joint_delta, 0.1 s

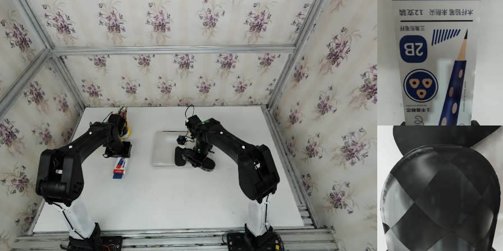R joints 29 111 89 -65 -3 -27, 322 -104 89, 4 9 -100, 84 -54 -2, 63. L joints -9 107 78 -53 0 -4, 366 248 64, 14 -2 -99, -7 -100 1, 46. Camera -130 -41 876, 64 -2 -77, -3 -100 1

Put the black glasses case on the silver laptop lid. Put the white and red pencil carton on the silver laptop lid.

R485533559475517591487 L458534563474487443489
